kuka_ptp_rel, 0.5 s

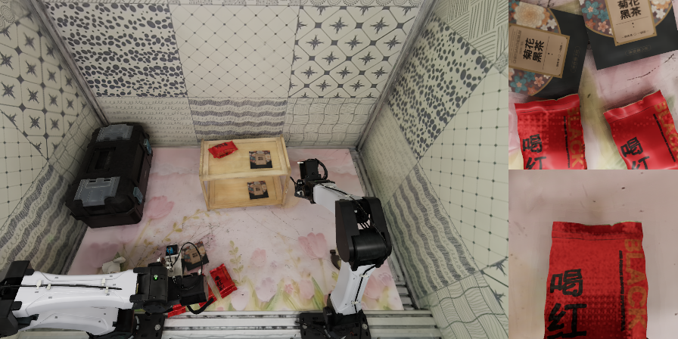R joints 9 107 67 -15 15 17, 455 -285 57, 55 -19 -81, -26 -96 5, 49. L joints -80 65 41 -63 -24 -88, 94 152 86, 37 3 -93, 15 -99 3, 78. Camera -104 -49 882, 63 -2 -78, -1 -100 2

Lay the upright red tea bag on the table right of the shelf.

R: PTP_REL {A1 -0.56, A2 4.10, A3 5.77, A4 -1.94, A5 -0.22, A6 0.22}
R: GRIP(42.2)
L: PTP_REL {A1 -4.34, A2 0.54, A3 -1.86, A4 -0.11, A5 1.08, A6 -6.95}
L: GRIP(78.5)
